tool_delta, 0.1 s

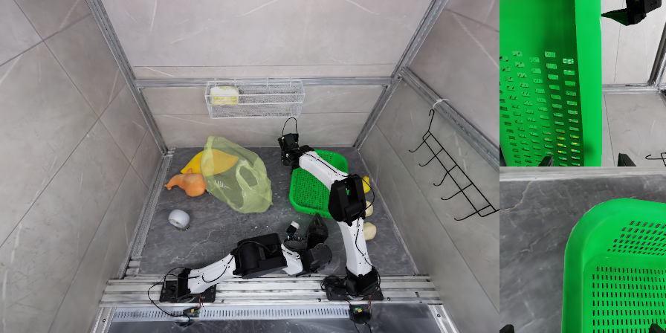R 228 754 672, 31 72 62, 95 -22 -22, 80. L 275 793 370, 21 1 98, 2 -100 1, 40. Camera 883, 0 77 64, 100 0 0

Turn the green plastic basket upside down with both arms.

R492496524502500502491 L494506518500497500499
